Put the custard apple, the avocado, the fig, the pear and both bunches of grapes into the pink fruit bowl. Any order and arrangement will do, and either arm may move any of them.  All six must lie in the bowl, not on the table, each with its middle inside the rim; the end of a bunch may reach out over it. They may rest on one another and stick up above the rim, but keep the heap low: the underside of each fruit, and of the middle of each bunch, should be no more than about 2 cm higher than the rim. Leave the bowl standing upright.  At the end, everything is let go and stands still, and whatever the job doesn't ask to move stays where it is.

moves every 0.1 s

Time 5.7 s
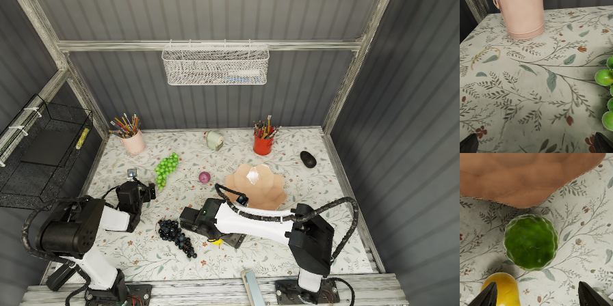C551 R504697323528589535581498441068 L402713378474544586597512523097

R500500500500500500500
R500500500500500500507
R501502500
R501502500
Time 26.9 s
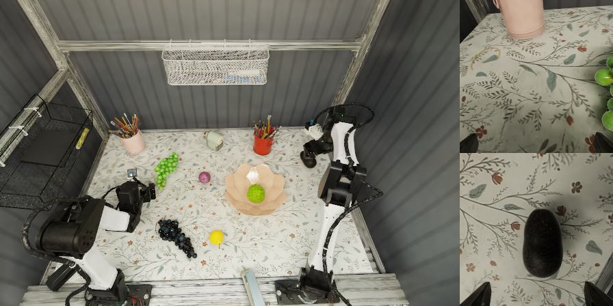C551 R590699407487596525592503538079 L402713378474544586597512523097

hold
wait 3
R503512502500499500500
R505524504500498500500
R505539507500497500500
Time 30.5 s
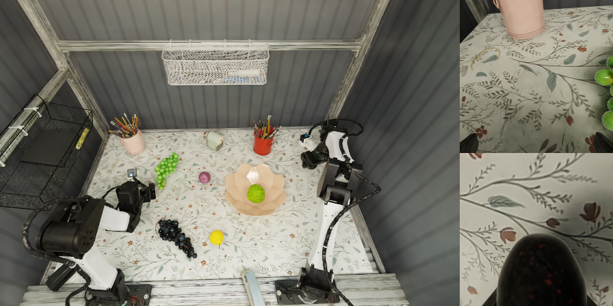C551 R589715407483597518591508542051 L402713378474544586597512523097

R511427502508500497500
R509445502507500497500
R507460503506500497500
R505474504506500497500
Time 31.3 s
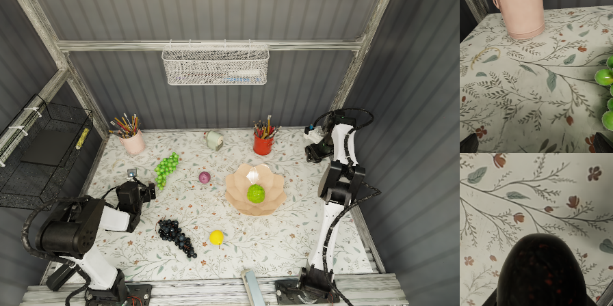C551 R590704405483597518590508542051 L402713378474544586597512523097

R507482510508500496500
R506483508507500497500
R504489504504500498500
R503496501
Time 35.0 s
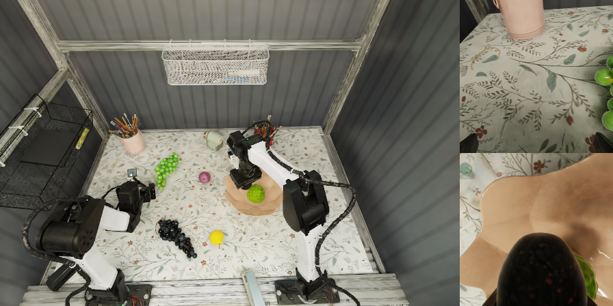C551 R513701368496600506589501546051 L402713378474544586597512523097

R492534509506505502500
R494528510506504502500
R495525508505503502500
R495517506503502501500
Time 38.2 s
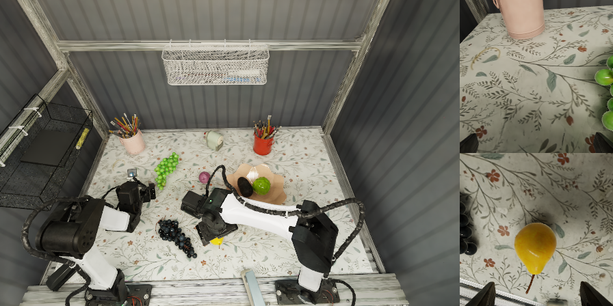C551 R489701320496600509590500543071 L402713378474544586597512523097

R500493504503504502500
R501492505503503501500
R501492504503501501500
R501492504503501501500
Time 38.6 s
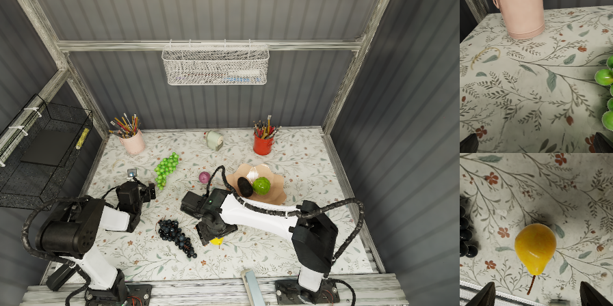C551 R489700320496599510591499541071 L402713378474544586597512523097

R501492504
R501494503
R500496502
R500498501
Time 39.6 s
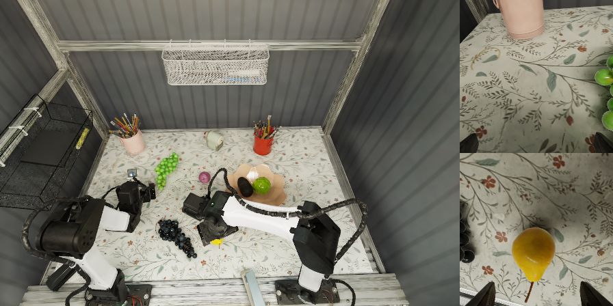C551 R489704320495599513591499540071 L402713378474544586597512523097

R496552501
R494550503
R494542504500500501495
R494534504500500501495
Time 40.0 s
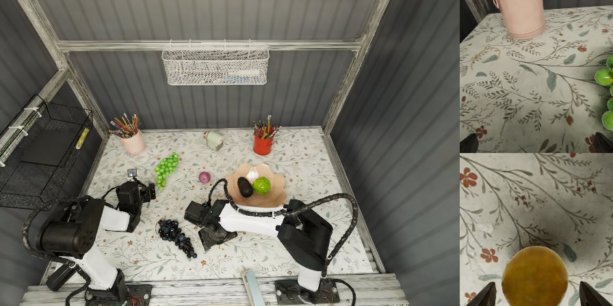C551 R489715321495599512591499540069 L402713378474544586597512523097

R496525502500500501493
R498519501499499500493
R501515499499499499493
R503514498498499498493
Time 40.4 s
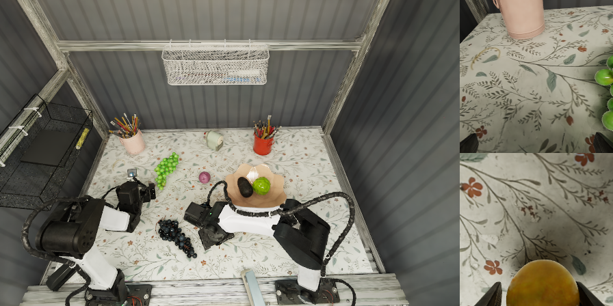C551 R487717322493599514592501540059 L402713378474544586597512523097

R504514497498499498493
R505515497498499497493
R504513497498499498493
R504510497498499498493
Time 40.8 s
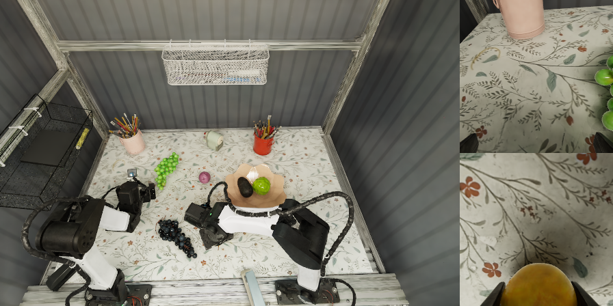C551 R487718321493599514592501540053 L402713378474544586597512523097

R504510497498499498495
R504510497498499498495
R504510497498499498506
R504510497
R504510497
R504510497
R504510497
R504510497
R504510497
R504510497
R504499497
R505488496
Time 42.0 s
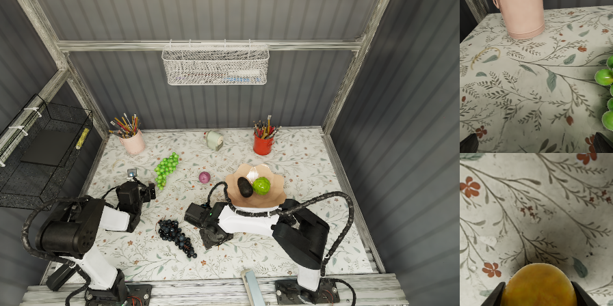C551 R487718321493599514592501540053 L402713378474544586597512523097

R505468494
R506449493
R503441494
R503442495
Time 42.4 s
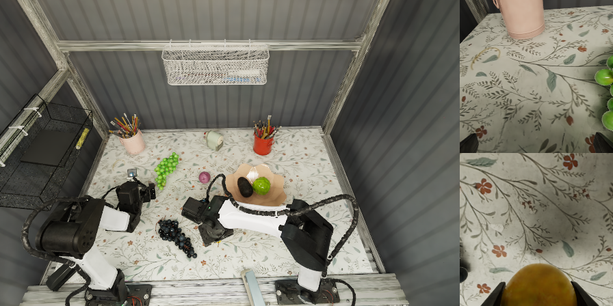C551 R487708321494599513591500540053 L402713378474544586597512523097

R506458493
R507472492
R506482493
R502484494
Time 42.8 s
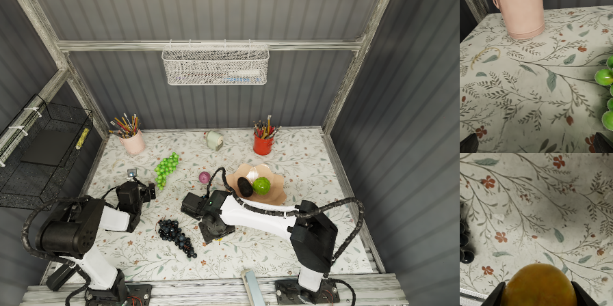C551 R489702321497599512591498540053 L402713378474544586597512523097

R499485496
R498485497
R497485497501500503500
R497486497501500503500
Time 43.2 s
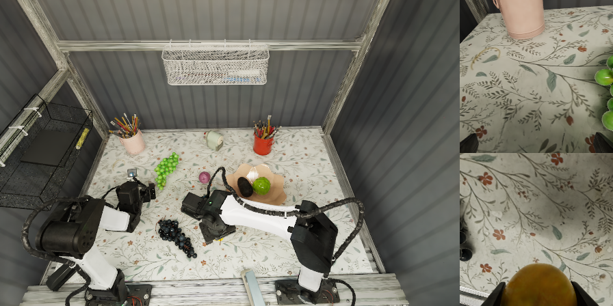C551 R489701320497599511591498541053 L402713378474544586597512523097

R496487497501500503500
R498491498
R499496499
hold
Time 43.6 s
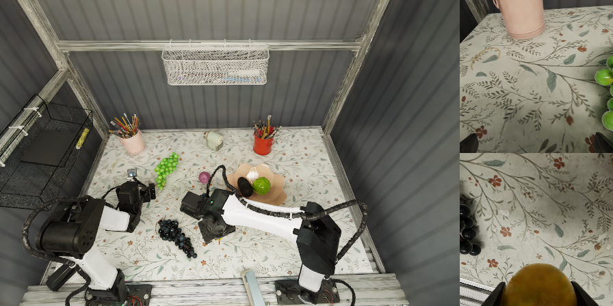C551 R489698320495599512591499541053 L402713378474544586597512523097

hold
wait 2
R505498509499502500500
R512496519499505501500
R523492536499510501500
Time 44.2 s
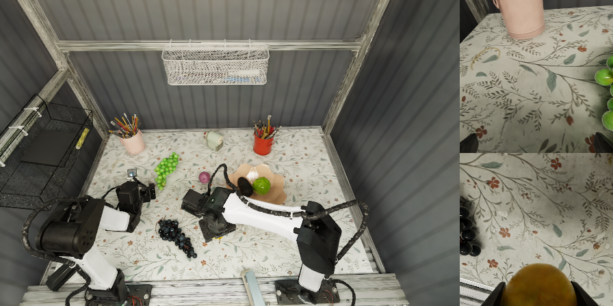C551 R490698322495599511593500537053 L402713378474544586597512523097

R532491549499514501500
R539489560500517502500
R542490565499518503500
R544495567499519503500
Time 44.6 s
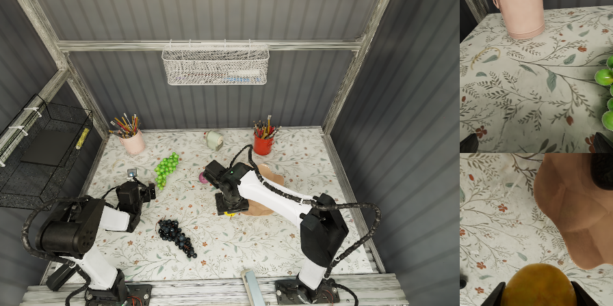C551 R502693342494599513599504514053 L402713378474544586597512523097

R544500568498519502500
R543508567496519501500
R543511566495518501500
R542515564495518502500
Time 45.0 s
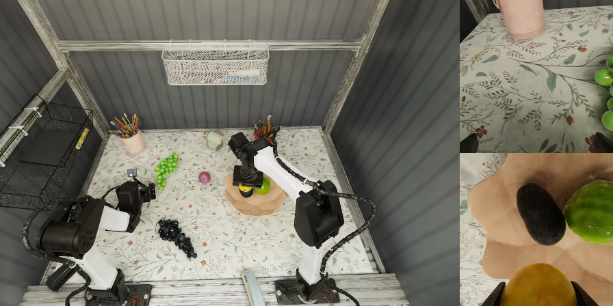C551 R516692366494599514599508488053 L402713378474544586597512523097

R541518561496518502500
R532533547496516502500
R524545534496515502500
R513551519496511502500
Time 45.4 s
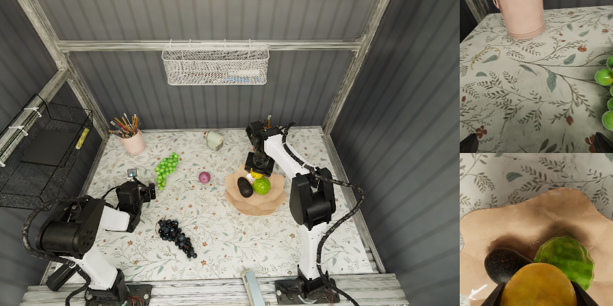C551 R527699381495599513595509470053 L402713378474544586597512523097

R506552512498508502500
R503547506498504501500
R504547500496503499500
R504539496495502499500
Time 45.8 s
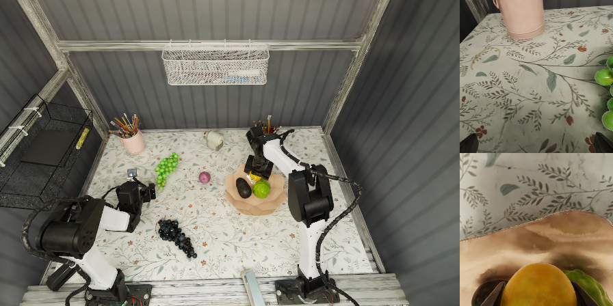C551 R527708384494599514594511467053 L402713378474544586597512523097

R504530497496501499500
R504518500498501500514
R503514501499501500513
R504514500498501500509
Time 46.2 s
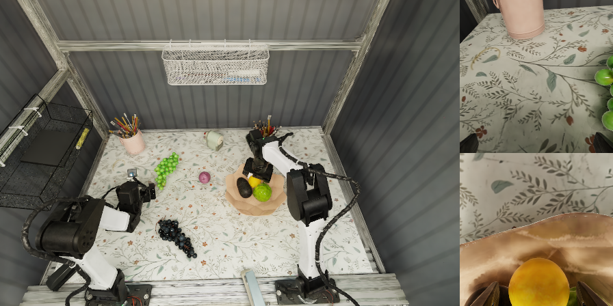C551 R527711384494599514593511466065 L402713378474544586597512523097

R504515499
R504514498
R504511498
R503506499
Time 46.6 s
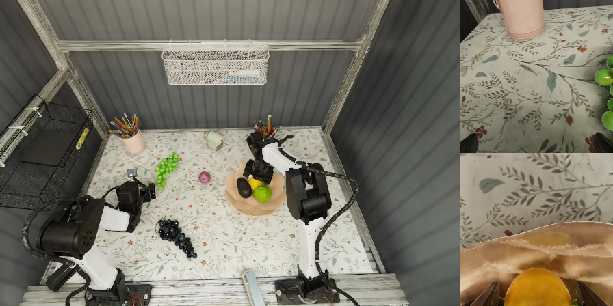C551 R527714383494599512593510465065 L402713378474544586597512523097

hold
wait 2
R500488499
R501477498
R501455497
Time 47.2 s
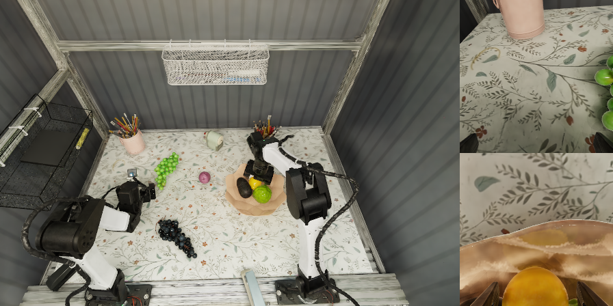C551 R528713383495599510593509465065 L402713378474544586597512523097

R501434497
R488421495503496499500
R476418489503492498500
R452439485504486496500
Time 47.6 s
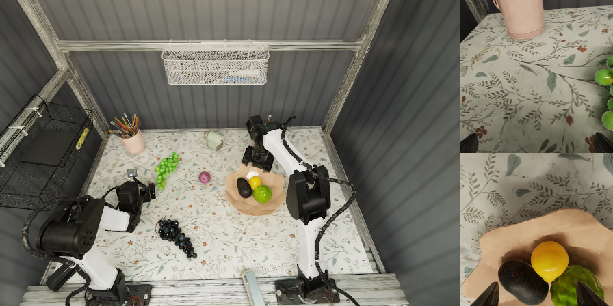C551 R523692386492598516594512469065 L402713378474544586597512523097

R431465482504480493500
R422498482503478491506
R423516487502479489506
R435521493505482490505
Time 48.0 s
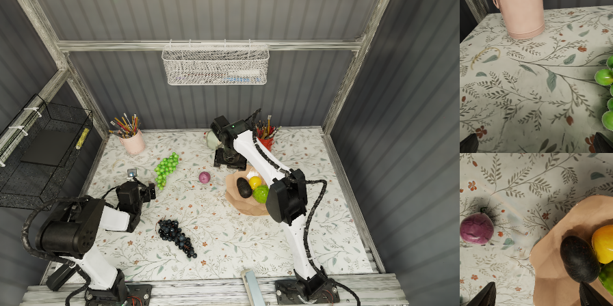C551 R496690381493598518599508492071 L402713378474544586597512523097

R442517499508483492500
R454515499509485493500
R458514503509485495500
R467512503508488496500
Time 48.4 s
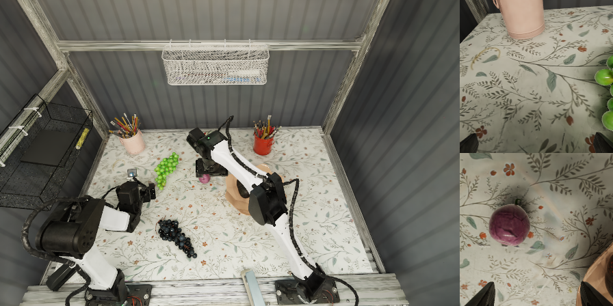C551 R480699379496598521600503508072 L402713378474544586597512523097

R472510505508490497500
R482502505507493498500
R489495505507495499500
R493491505506497500500
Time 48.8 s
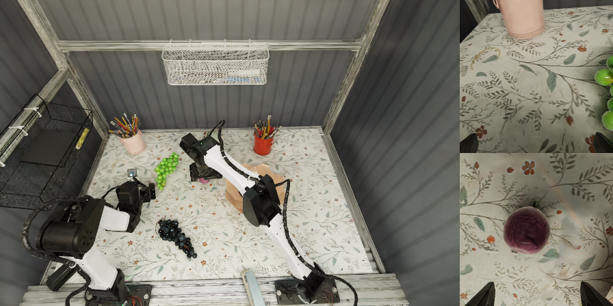C551 R476703379496597523599501513072 L402713378474544586597512523097

R495490505505498500500
R496491503505498499500
R496490503505498499500
R497493501503498499500
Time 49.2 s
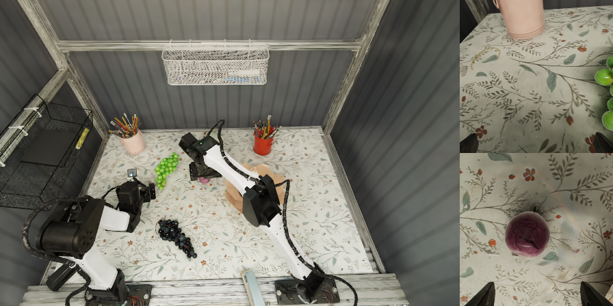C551 R475702380496597526599500514072 L402713378474544586597512523097

R497494500502498500500
R499496500
hold
hold
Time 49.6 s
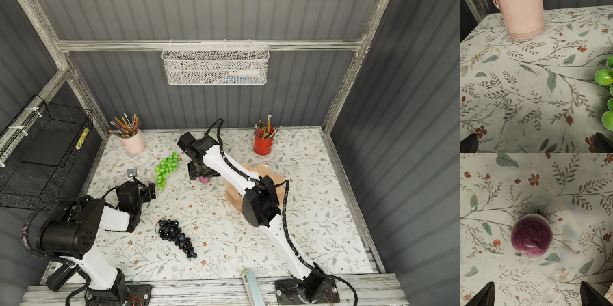C551 R474700380496596527599500516072 L402713378474544586597512523097

R497511504
R494522509
R492536514
R493547517
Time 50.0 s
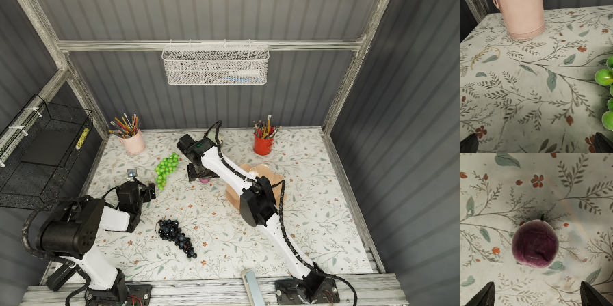C551 R473705381496596527599499516072 L402713378474544586597512523097

R495545518
R496540517
R498532515501501502495
R500528514501501502495
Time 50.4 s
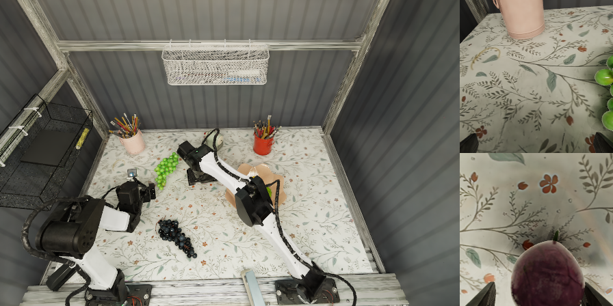C551 R470717385497596527599499517069 L402713378474544586597512523097

R501521511501501502493
R503515507500501501493
R503511505499501501493
R502507505500501501493
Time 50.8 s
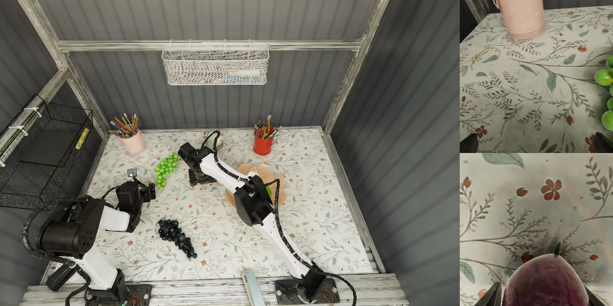C551 R470720386496596527598499517060 L402713378474544586597512523097

R503507504499502501493
R503507504499502501493
R504507503499501500493
R503506501499501500493
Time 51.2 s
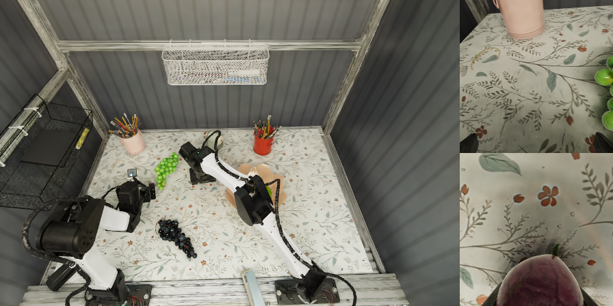C551 R470720387495596528599500516052 L402713378474544586597512523097

R502506499498501500493
R501505498498500500493
R501505497498500499495
R501505497498500499507
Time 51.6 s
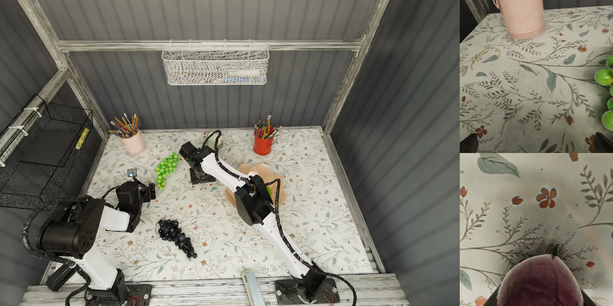C551 R471720387495596528599500516051 L402713378474544586597512523097

R501505498
R501505498
R501505498
R501505497
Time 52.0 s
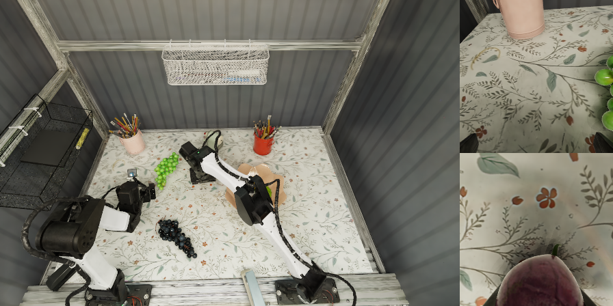C551 R471720388496596528599500516051 L402713378474544586597512523097

R501505498
R501505498
R502494494
R502483491
